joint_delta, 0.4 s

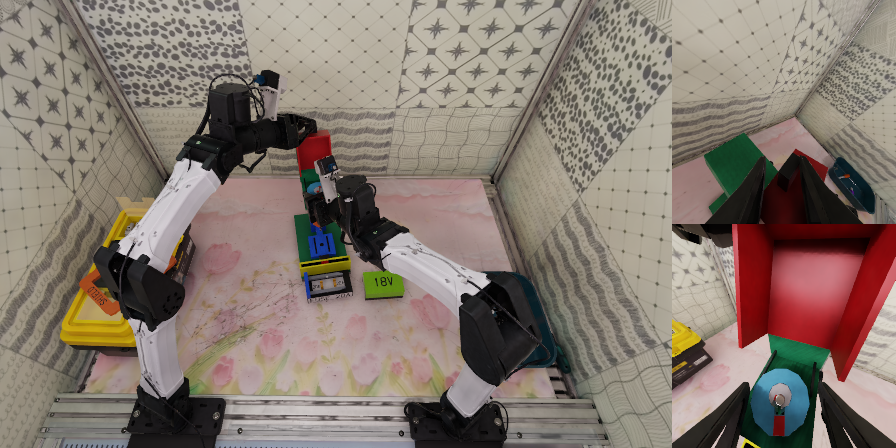R joints 37 96 74 5 5 1, 433 1 280, 82 49 -30, 52 -85 0, 72. L joints -22 115 127 -29 23 -16, 512 32 408, 66 -70 -26, -59 -71 39, 35. Camera -120 -50 883, 60 2 -80, 2 -100 0

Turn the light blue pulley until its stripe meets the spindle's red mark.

R503494500494503501490 L500500500500500500499
